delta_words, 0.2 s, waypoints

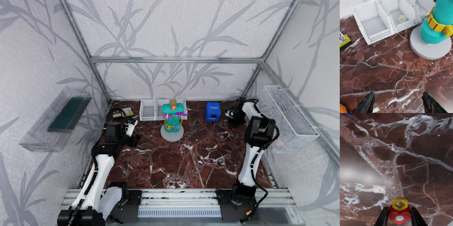R 459 837 551, 1 100 -3, 96 0 28, 27. L -193 694 408, 32 65 69, 91 0 -42, 56. Camera 887, 1 77 63, 100 -1 0

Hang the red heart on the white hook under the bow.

R left 1 up 6 away 2 tipaway 1 close 11 L right 0 close 1
